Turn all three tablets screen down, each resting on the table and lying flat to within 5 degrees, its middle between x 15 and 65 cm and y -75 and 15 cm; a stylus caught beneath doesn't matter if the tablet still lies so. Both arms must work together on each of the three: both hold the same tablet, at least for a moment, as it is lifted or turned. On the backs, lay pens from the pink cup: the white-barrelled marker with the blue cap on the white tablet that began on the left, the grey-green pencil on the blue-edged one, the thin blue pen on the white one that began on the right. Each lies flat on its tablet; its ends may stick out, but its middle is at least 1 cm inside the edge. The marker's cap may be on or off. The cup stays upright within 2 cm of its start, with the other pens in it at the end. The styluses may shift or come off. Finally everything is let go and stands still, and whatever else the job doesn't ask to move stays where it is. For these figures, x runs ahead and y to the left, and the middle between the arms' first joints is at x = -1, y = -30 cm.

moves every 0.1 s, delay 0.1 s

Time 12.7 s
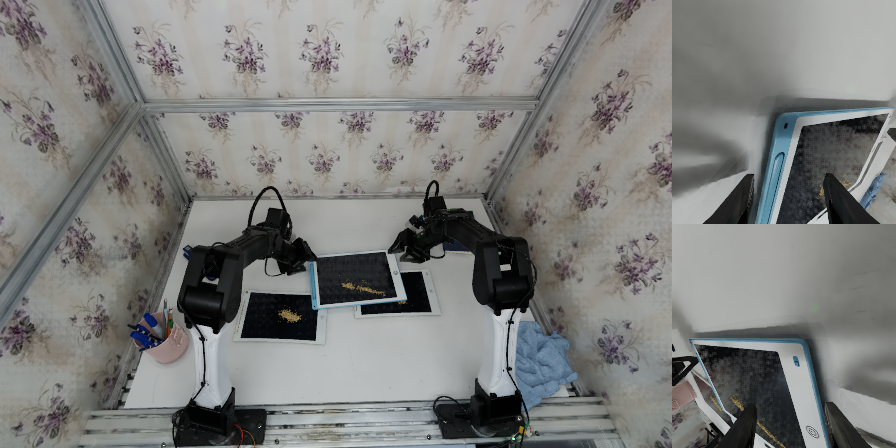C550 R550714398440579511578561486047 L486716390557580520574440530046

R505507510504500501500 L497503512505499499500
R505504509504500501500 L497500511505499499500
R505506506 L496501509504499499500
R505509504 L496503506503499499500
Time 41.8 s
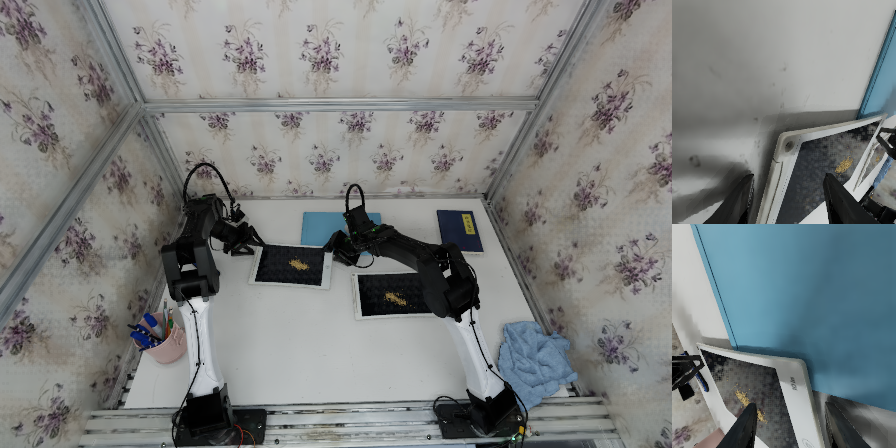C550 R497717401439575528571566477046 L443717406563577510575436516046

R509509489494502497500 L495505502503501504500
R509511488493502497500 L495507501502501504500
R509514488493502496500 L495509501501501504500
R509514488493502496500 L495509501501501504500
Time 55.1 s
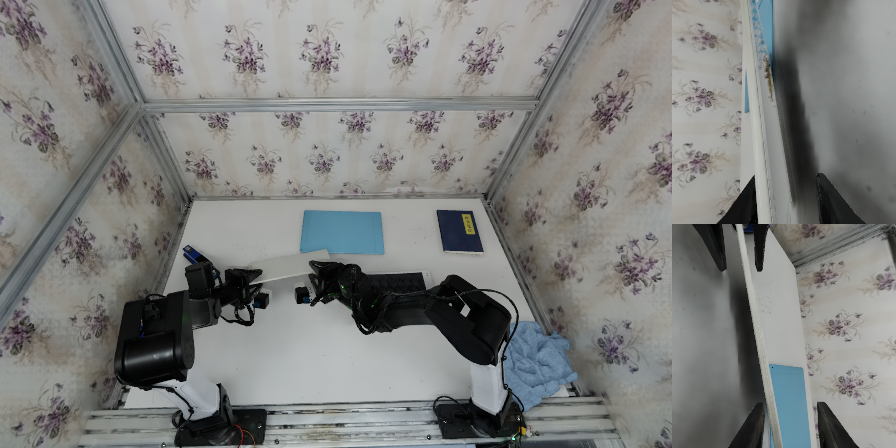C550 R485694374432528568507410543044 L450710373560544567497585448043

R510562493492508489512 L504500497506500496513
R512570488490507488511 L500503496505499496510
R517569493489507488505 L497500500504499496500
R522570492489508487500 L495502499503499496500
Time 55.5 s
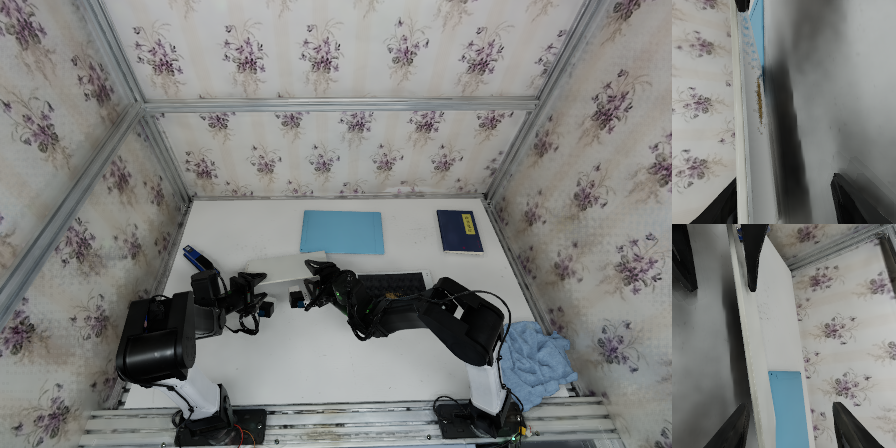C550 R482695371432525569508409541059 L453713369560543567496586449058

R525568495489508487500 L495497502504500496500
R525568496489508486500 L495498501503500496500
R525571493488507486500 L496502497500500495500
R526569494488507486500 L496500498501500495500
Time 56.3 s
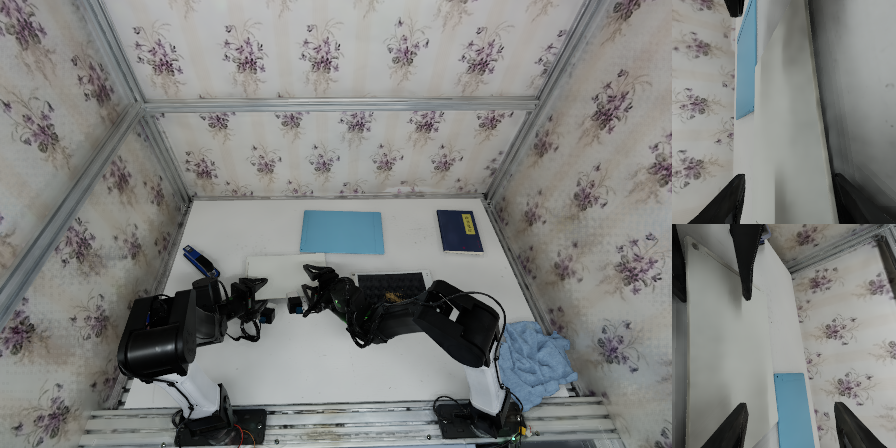C550 R481696368431523569511410541060 L453715367560543568496586450059

R528573496487507483500 L496500499499500495500
R529573498487507483500 L496501499499500495500
R529573497487507482500 L496501499499500495500
R529573497487507482500 L496501499499500495500
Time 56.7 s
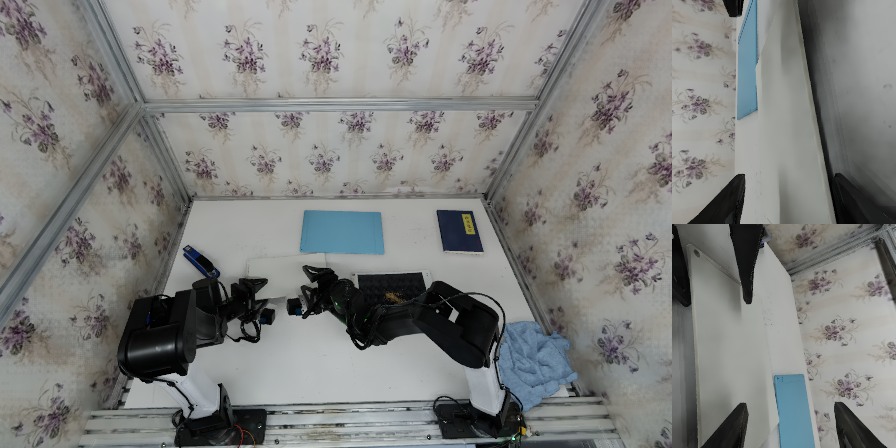C550 R481697367432523569511410542060 L453715367560542568496587450059

R526567498488506483500 L496501499498500496500
R521553492488504486500 L497504491494499497500
R513535485488503491500 L498508483490499497500
R507519478488501495500 L500510474487500498500
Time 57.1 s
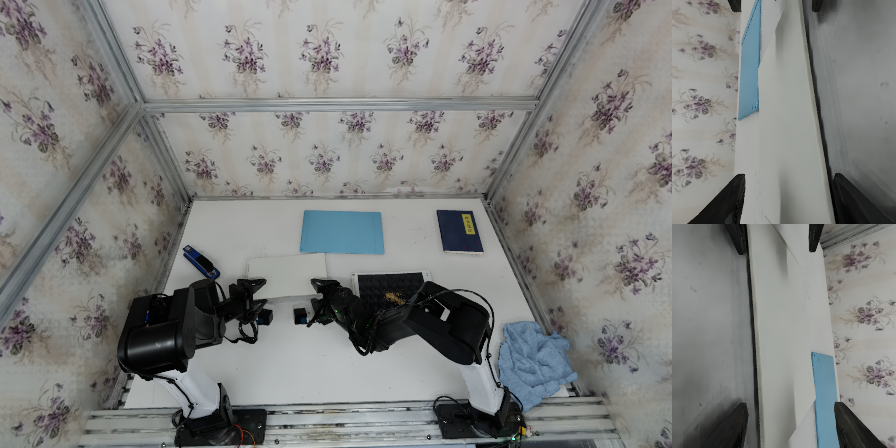C550 R487713365439538569502413550060 L453715366562540568498587450059

R504512474487501497500 L501511467484500499500
R505514466484499495500 L503511462481500499500
R505515465483498493500 L503512461479500499500
R506515471485498493500 L503511468482500499500
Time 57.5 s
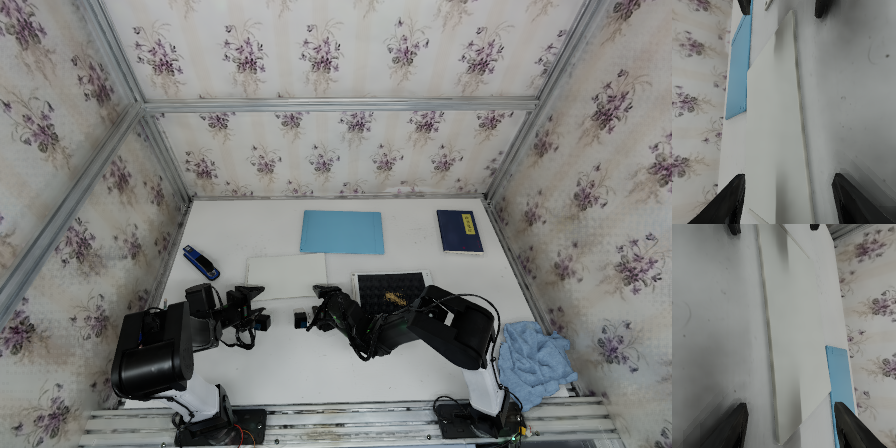C550 R487714360441544567504418557060 L452716358562547563500580441059

R504499476488497495500 L500495479489500501500
R501483478491496498500 L497479489495500502500
R500483482493496498500 L496479495498500503500
R498485487496497500500 L496482503
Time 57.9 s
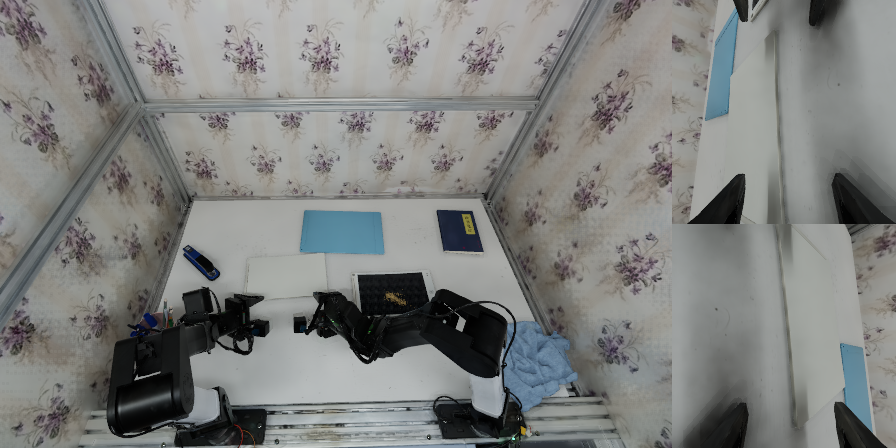C550 R488712354441552562502424565060 L453713352562553558501574432058

R499494492497497499500 L498492503
R499497494498497499500 L498495503
R497495494498497500500 L497492506503500502500
R497493495 L497491507504500502500
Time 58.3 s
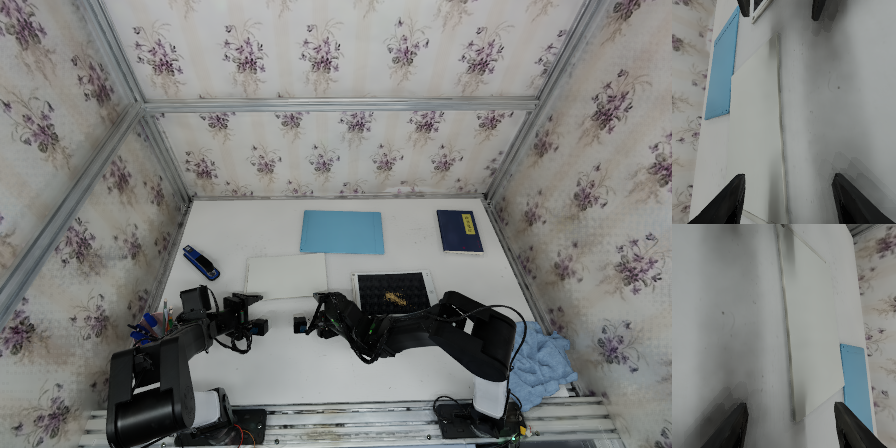C550 R488712353442554561501425566060 L453713350562555556501571430058

R497492496 L497491507504500502500
R496491497 L498492506504500502500
R496493499 L499495504503500501500
R497496500 L500498501
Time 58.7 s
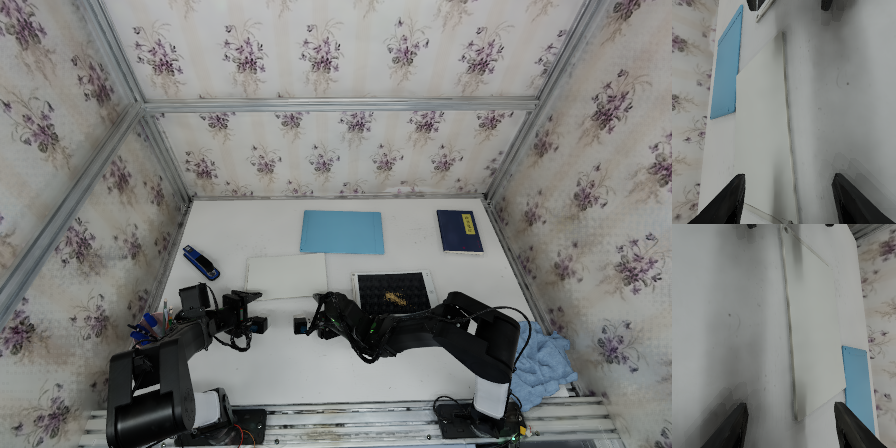C550 R488711352440554559500426567060 L452711352561554558500573432058

R498498501
R498497501
R499497502
R499498501
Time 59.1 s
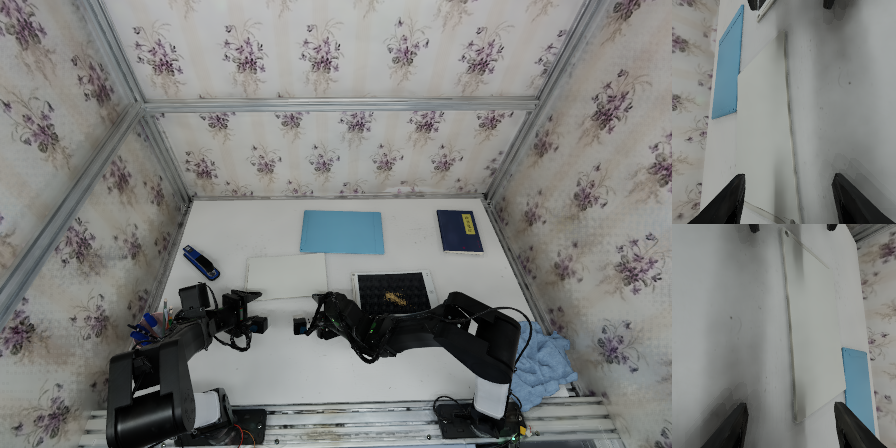C550 R488710352440554559500426568060 L452711352561554558500574432058

hold
hold
hold
hold
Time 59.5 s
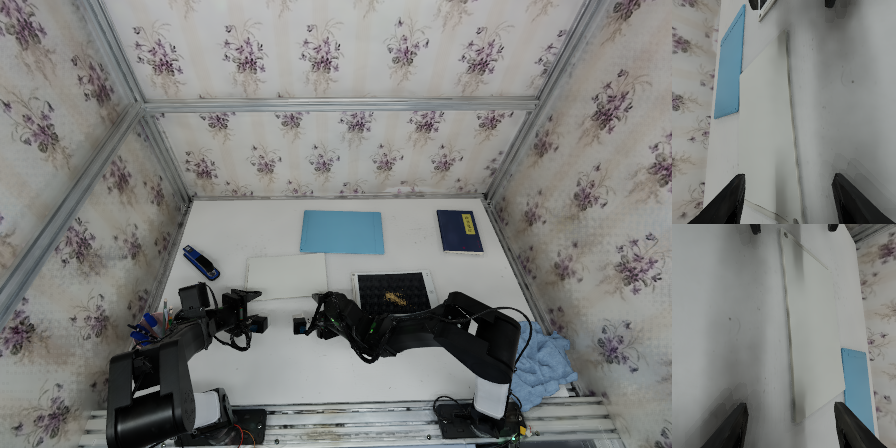C550 R488710352440554559500426567060 L452711353561553559499574433059

hold
R504503505496502500500 L502501501495497497500
R508507509492503500500 L503502502490495493500
R517510518486507501500 L505501506485492490500
R525514526482510501500 L507500510481490488500
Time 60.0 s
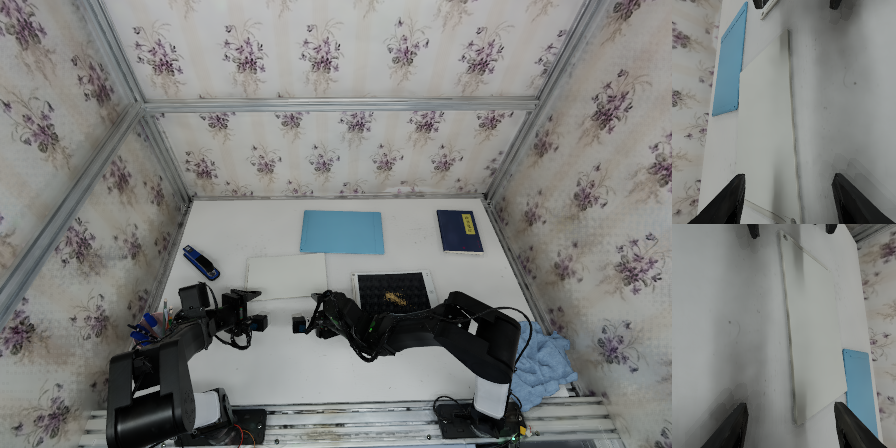C550 R488710352440555558501428570060 L452711353561554559504572431059

R532515532480513501500 L510499514478488487500
R534514531479513502500 L511499514476487486500
R526513519483509501500 L507501510480489489500
R527514516482509502495 L507502510480489489500
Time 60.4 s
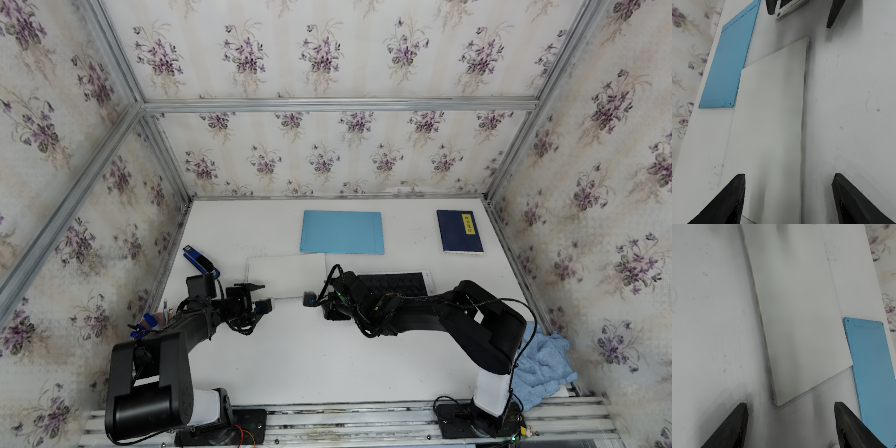C550 R497711365447563556516442580060 L456709357562556554519556420059

R530513517481510503495 L510502510479489489500
R524510514484508502500 L510502508482491491500
R529509517483510503500 L510501510481490491500
R532509516482511504500 L511501511479488490500
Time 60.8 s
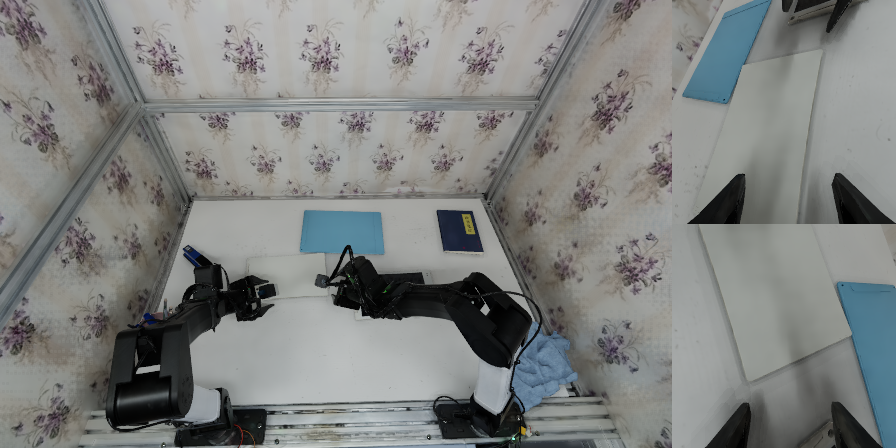C550 R505712372450568553526454585056 L458708360563559551531541414059

R526510510484509503500 L509502509483490492500
R530509512483511504500 L511502510482489491500
R532508512482511505500 L513502510480488491500
R538506514480513506494 L517501514477487490496
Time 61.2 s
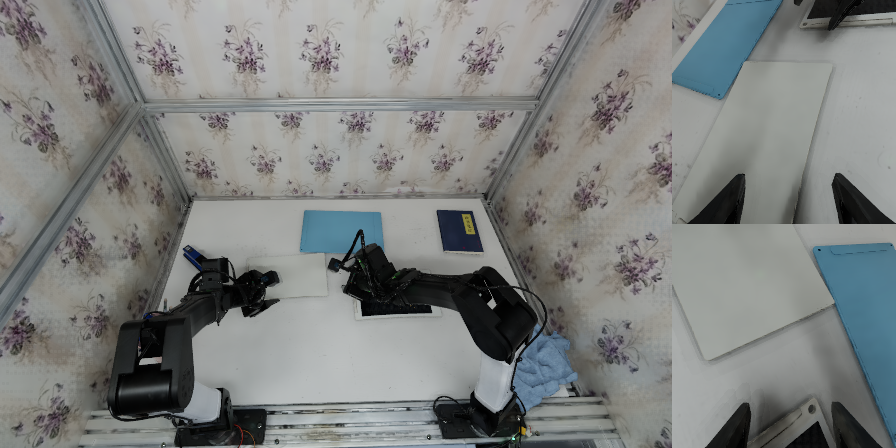C550 R512713377452572550537465586056 L462708362563561548540527413059

R543506515479515507494 L519499515476486490500
R543506511478516508495 L519501514475484490500
R540505506477515508500 L519502512474483490500
R539504503477515509500 L520503511474482491500
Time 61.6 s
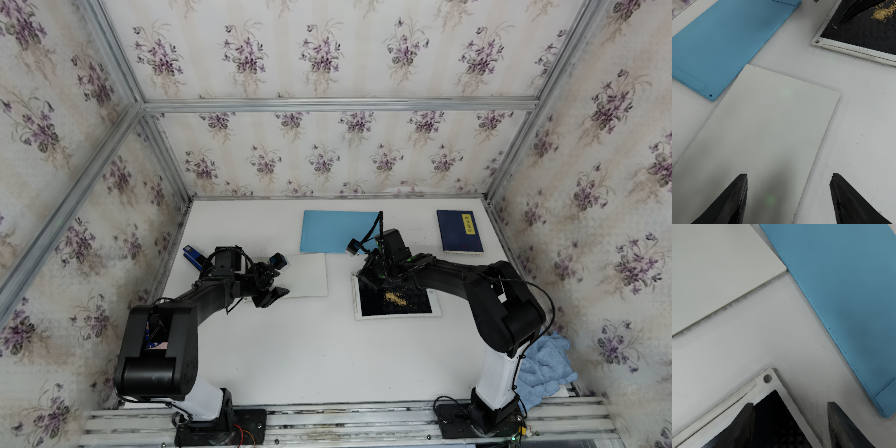C550 R525711385454576546554483582049 L468706367564563543552505415055

R539503502478515510500 L520503512474482491500
R539505498478515510500 L521503512475482492500
R539505496477515510500 L522503512475482492500
R537505493477515510500 L523503510475481492500
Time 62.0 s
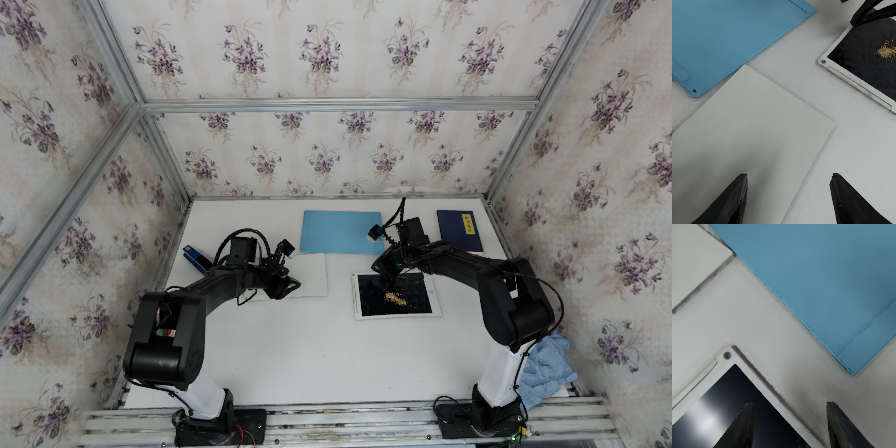C550 R539710389455580540570504571049 L477705371564567537564479427055

R536505491477515510500 L523503510475481493500
R535509486476515509500 L524504509475481494495
R533510483475515509500 L525504509475481494495
R531510481475515510500 L526505508475480495500
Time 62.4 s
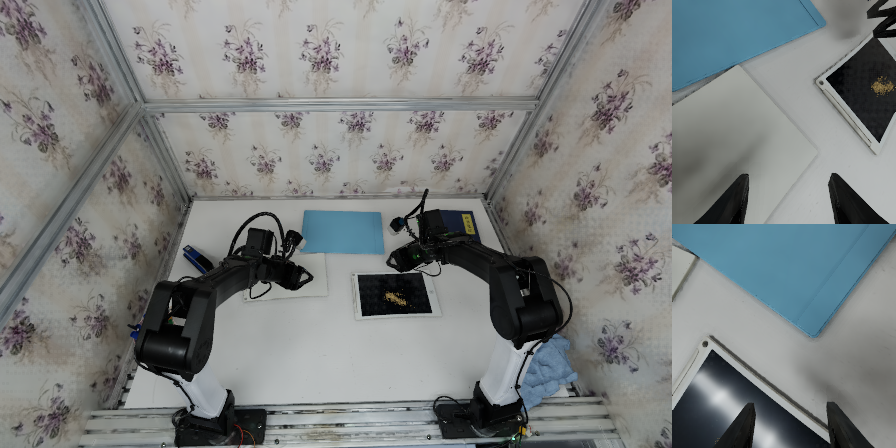C550 R551708390454582535580521555049 L485704374564570532572459444051

R531510480475515511500 L526505507475480495500
R530511478475515511500 L526505506476479496500
R528510477474515511500 L527506506476479496500
R526509477474515512500 L527506504476479497500
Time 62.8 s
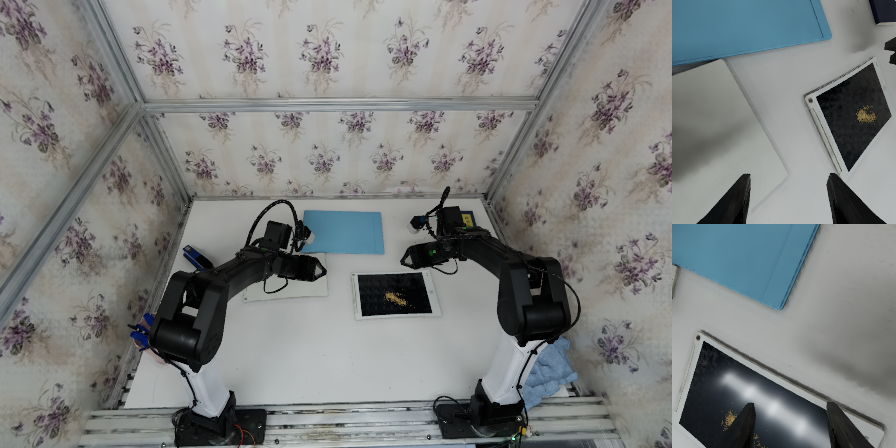C550 R561707388452583529586537536049 L495704375563572528577445468051

R524509476475515513500 L528507504477479497500
R524510475474516513500 L528507503477478497495
R523510474474516513500 L529507502477478498495
R521508477476515514500 L530507502478478498500
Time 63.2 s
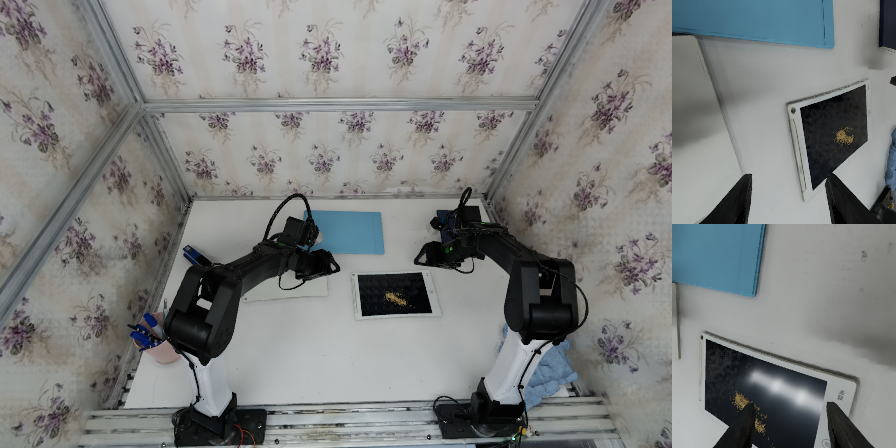C550 R569706385449583524586548517049 L504703376562575524578438491048

R519507479477515514500 L531506502479479498500
R516511482480513513500 L529510502483481499500
R513515485483511511500 L526513503486484499500
R506515487486507509500 L516514503490488500500
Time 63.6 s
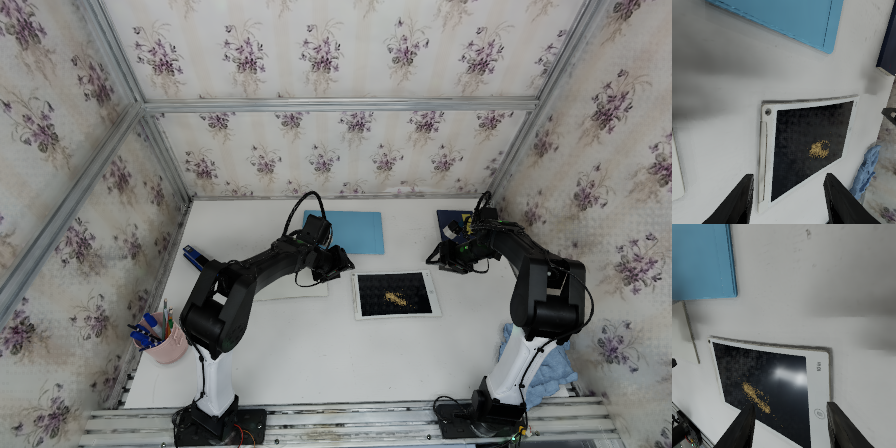C550 R578705383445581522582558494049 L515704376561577521575436518047

R502519489489505508500 L511517505494492501500
R500521490491503507500 L509516507498495501500
R500523491492502506500 L509516508500497501500
R500524490492502505500 L508514508
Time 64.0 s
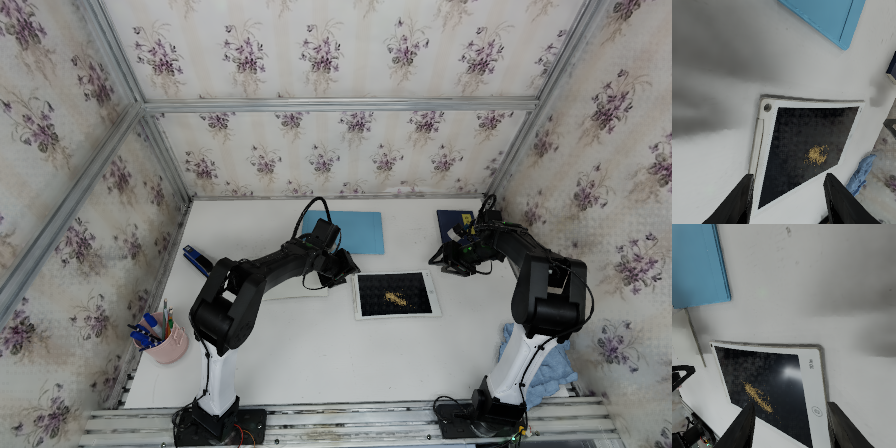C550 R579706383443580522580560489049 L518708375560578519573437526047

R499525487491501505500 L506513507
R498524486491500505500 L505513505
R497524485491500504500 L503515504500500502500
R497525484491500504500 L502518501
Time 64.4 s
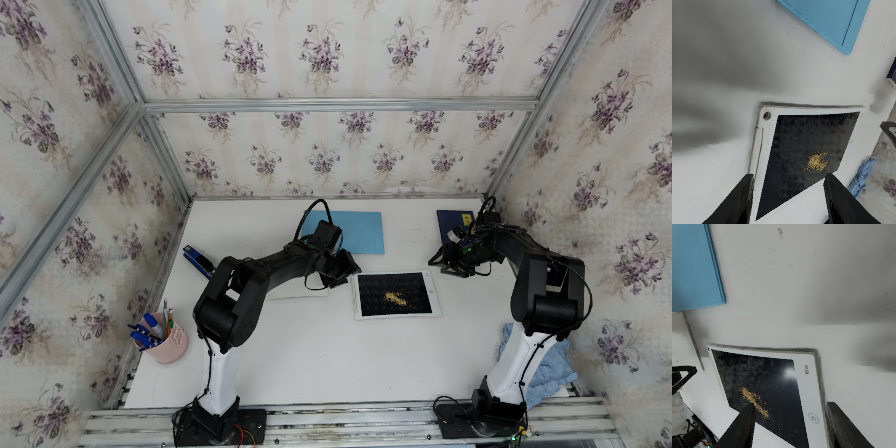C550 R579709384443579521579560488049 L519709376560577520573436526047

R497524484491500504500 L501519500499500503500
R497522485492500504500 L502516500
R497520486492500504500 L501514500
R498518486492500504500 L501514500
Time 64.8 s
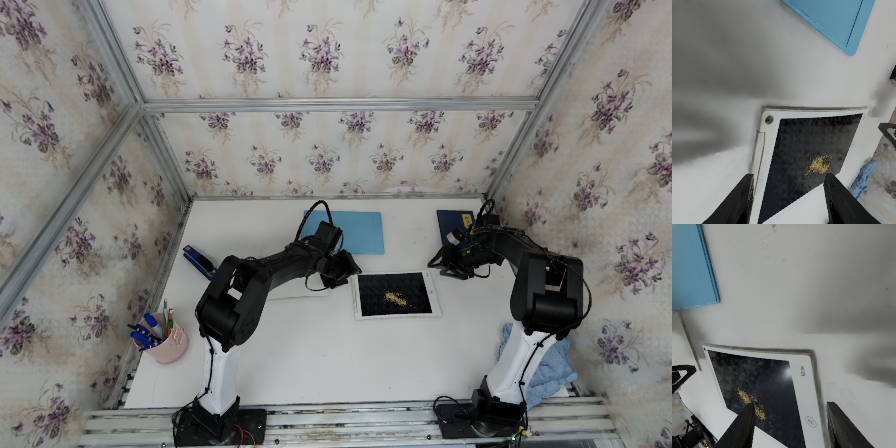C550 R579710383443579521579560487049 L519711377560577520573437526047

R498517486492500504500 L500514499
R498517486492500504500 L500514499
R497517486492500504500 L500514499
R498515487493500504500 L499512499
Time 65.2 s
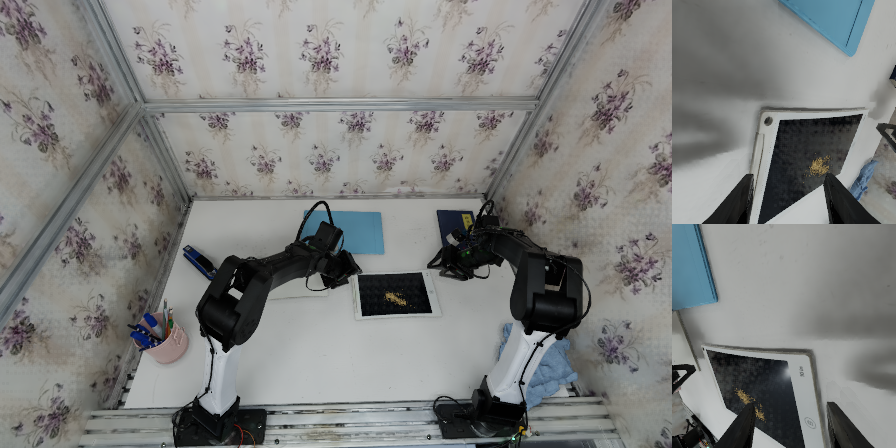C550 R579712382442579520578560486049 L519711377560578520573437526047

R499509491495500503500 L499508499
R500502495497499502500 L499503500
R499499498
hold
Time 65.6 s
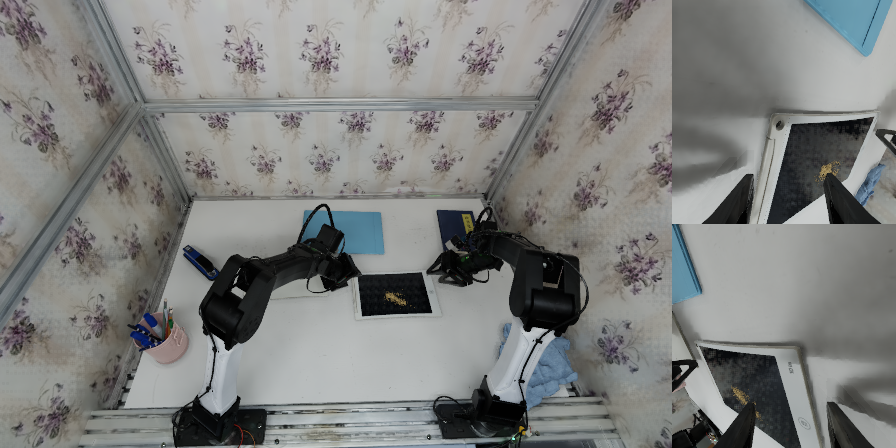C550 R578715379440579515576562482049 L519714376558579520574439527047

R500498501
R500497503
R501498503
R501498503
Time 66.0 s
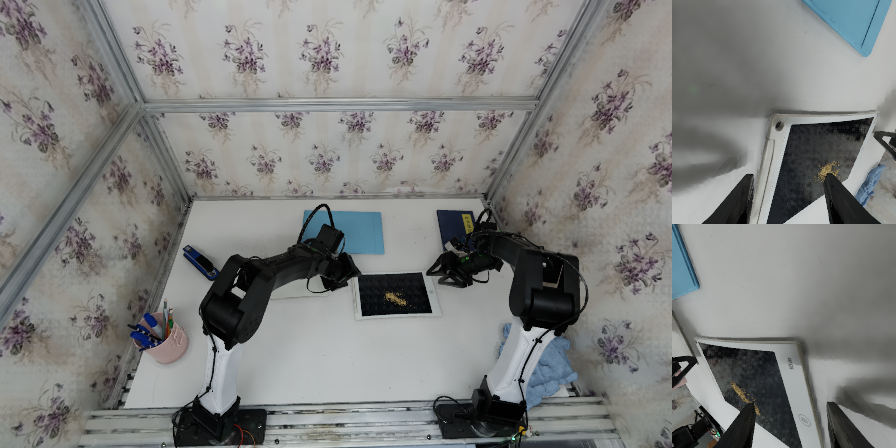C550 R578715379440578514576562482049 L519714376558579520574439527047

R500499502
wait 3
R499501503501501499500 L500502501
R499501505 L500505503501501499500
R500506505 L500509503
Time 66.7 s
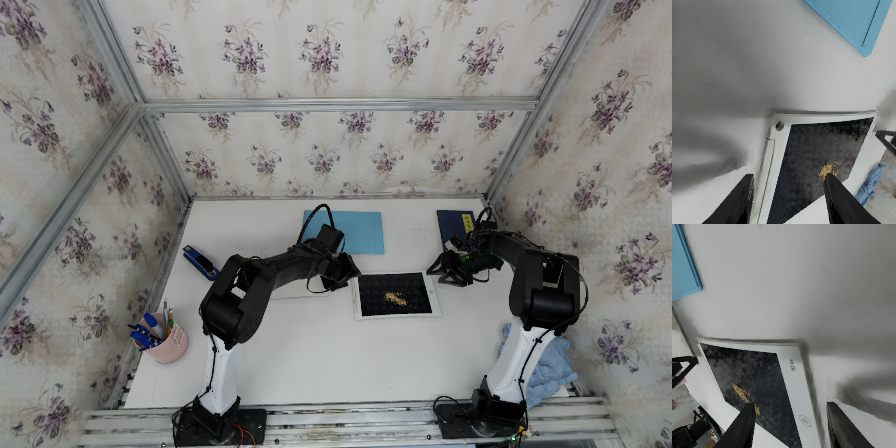C550 R578715379440578515577562483049 L519714376558579520574439527047

R501510505 L500513502
R500512504 L502514501
R499511502 L503513501
R495509500 L505510501
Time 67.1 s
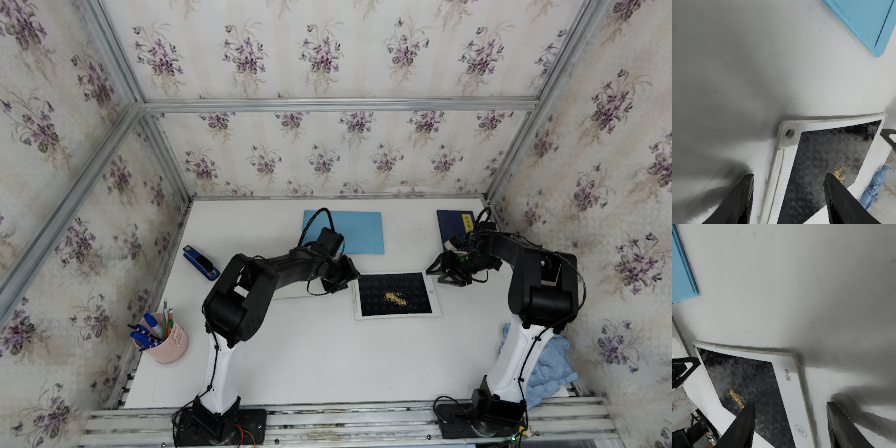C550 R578717381440578516577562484049 L520717377559578521574438526046

R491508498499502500500 L506512499499500500500
R486508495498501502500 L510511498498500500500
R481507492497500503500 L514511497498501499500
R481506490496499503500 L514511496498502499500
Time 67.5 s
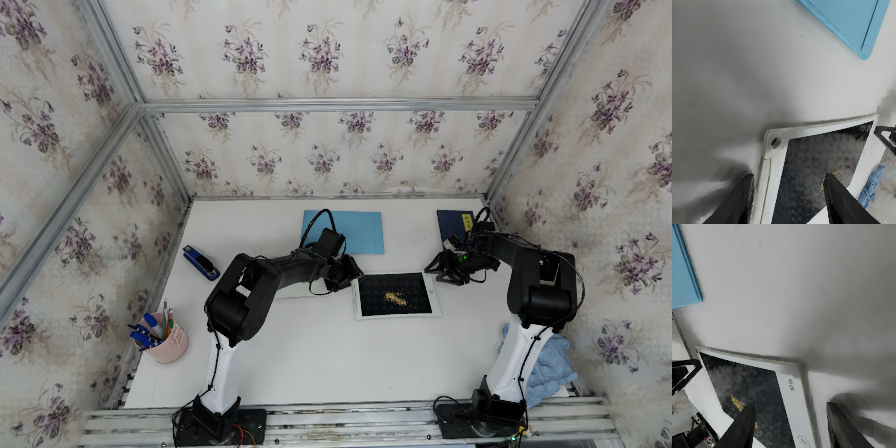C550 R577717382439577518576564485048 L522717378561576522572435523046

R483507488495499503500 L514510495498502499500
R483506487495499503500 L513509494497502499500
R482505487495499503500 L514508494497503498500
R482504486495498503500 L514506493497503499500
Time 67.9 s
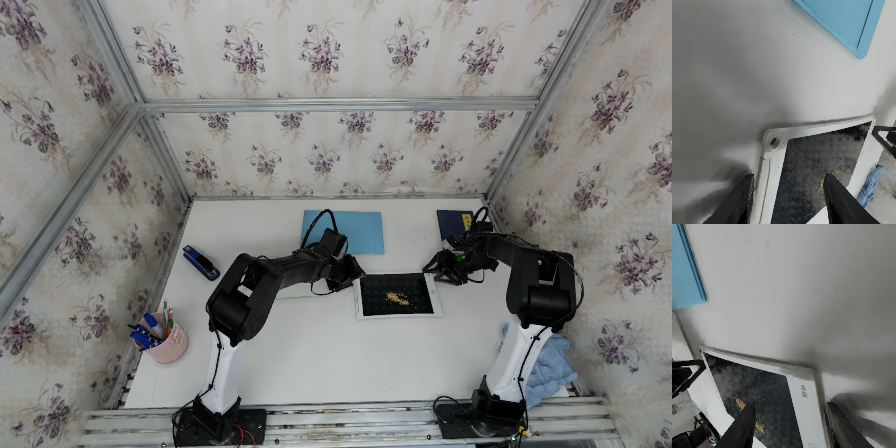C550 R576717382438577518575564484048 L523717378561576522572435523046

R482503486495498503500 L513505493497503499500
R482500486495498503500 L513501493497503499500
R482498485495498503500 L513497492497503499500
R482495485495498504500 L513492492497503499500
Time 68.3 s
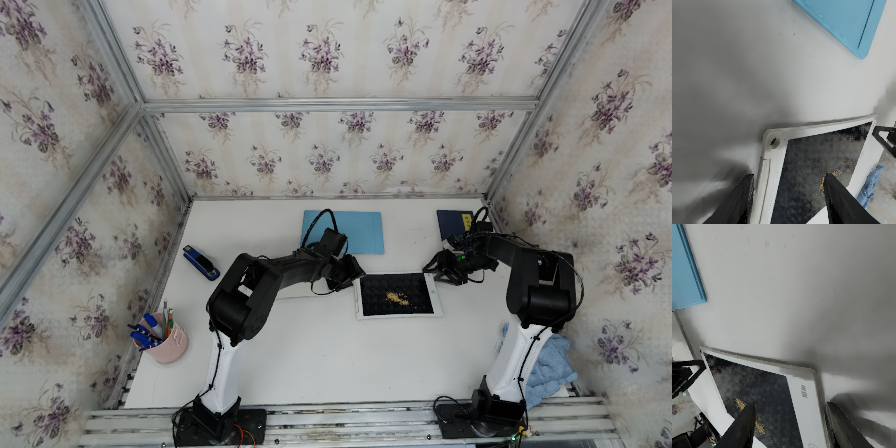C550 R576717382438577518575564484048 L523717378561576522572435524046

R481492485495498504500 L514487492497503498500
R479486485495498505500 L517478492498504496500
R477479484495497506500 L520469494500504494500
R478475485495498506500 L521463495501504493500
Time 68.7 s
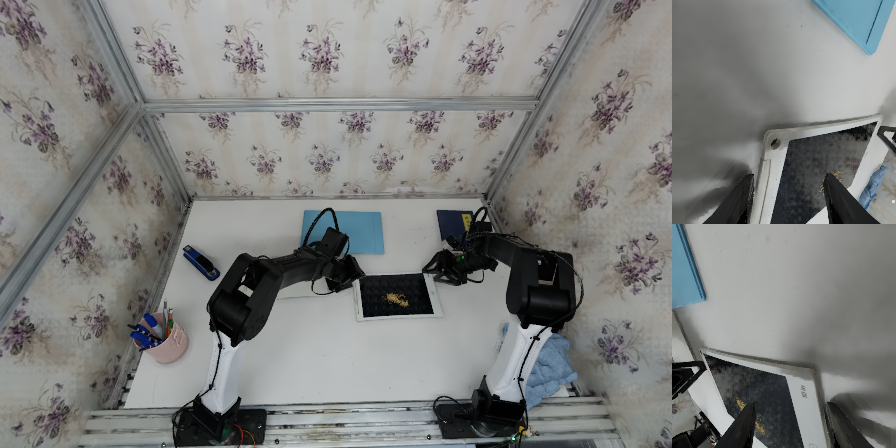C550 R575717382438577517575564484048 L522717377559578520574438525046

R480470487497498505500 L521457496503504492500
R480469490499498505500 L522455498504504491500
R481471492500498505500 L523453500506505490500
R482477498500498506500 L523454507507505490500
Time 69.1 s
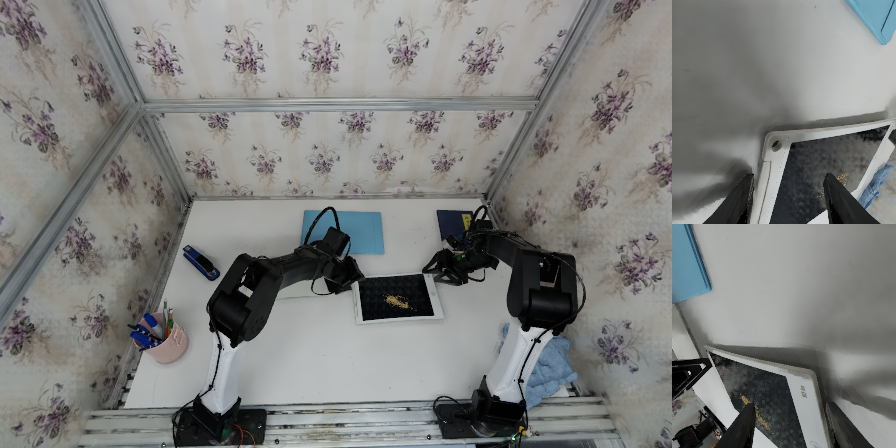C550 R575713380438577515575563482048 L522717375557581516576441528046

R482481503499499506500 L523455513507505489500
R480484511499499506500 L522457521507505489500
R479488514497499506500 L521462527507505489500
R477494515495498506500 L519469531506505490500
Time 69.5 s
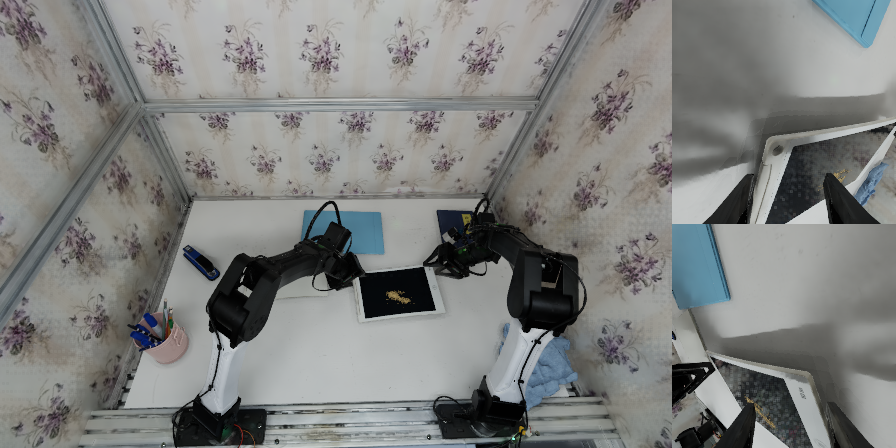C550 R575709385439577518576564485048 L523713377557580517576441527046

R476498512493498506500 L518476530504506491500
R475498511493498506500 L518478527503506491500
R475496511493498506500 L518477526503506490500
R475496512494498506500 L519477525503506490500
